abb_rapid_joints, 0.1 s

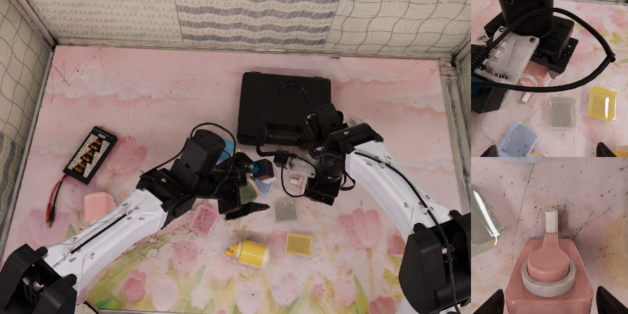R joints 22 112 84 -61 -1 -53, 340 -161 65, 0 3 -100, 96 -27 -1, 77. L joints -36 95 62 -13 34 32, 295 -20 152, 13 -80 -59, -99 -16 0, 77. Camera 77 22 911, 35 1 -94, 5 -100 0
T_ROB_R: MoveAbsJ [22.1,112.0,84.4,-60.9,-1.3,-52.8], vmax, fine, tool0;
T_ROB_R: g_MoveTo 77.0;
T_ROB_L: MoveAbsJ [-35.9,95.2,62.0,-13.1,33.7,31.8], vmax, fine, tool0;
T_ROB_L: g_MoveTo 76.8;

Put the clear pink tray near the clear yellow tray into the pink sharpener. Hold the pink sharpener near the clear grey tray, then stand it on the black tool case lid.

T_ROB_R: MoveAbsJ [22.0,112.0,84.6,-61.0,-1.3,-52.8], vmax, fine, tool0;
T_ROB_R: g_MoveTo 76.6;
T_ROB_L: g_MoveTo 76.1;
